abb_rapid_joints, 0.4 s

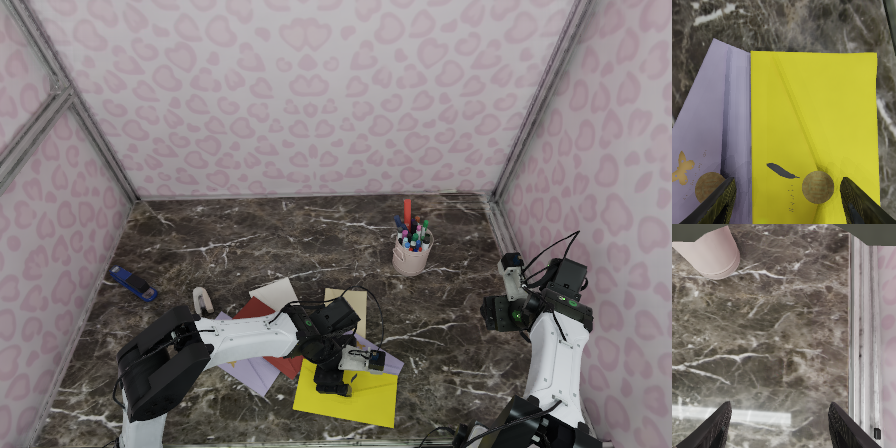R joints -33 69 53 -47 -19 -32, 268 -415 156, 51 3 -86, 6 -100 -1, 73. L joints -58 114 72 -29 20 40, 176 -89 33, -13 -44 -89, -98 20 5, 77. Camera -106 -57 917, 63 -1 -78, -2 -100 0
T_ROB_R: MoveAbsJ [-33.4,69.5,52.6,-47.0,-18.7,-31.8], vmax, fine, tool0;
T_ROB_R: g_MoveTo 73.0;
T_ROB_L: MoveAbsJ [-58.1,114.3,72.2,-28.6,19.6,40.0], vmax, fine, tool0;
T_ROB_L: g_MoveTo 76.7;

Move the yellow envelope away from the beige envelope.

T_ROB_R: g_MoveTo 72.2;
T_ROB_L: MoveAbsJ [-57.4,114.9,68.3,-24.2,19.4,39.7], vmax, fine, tool0;
T_ROB_L: g_MoveTo 77.3;
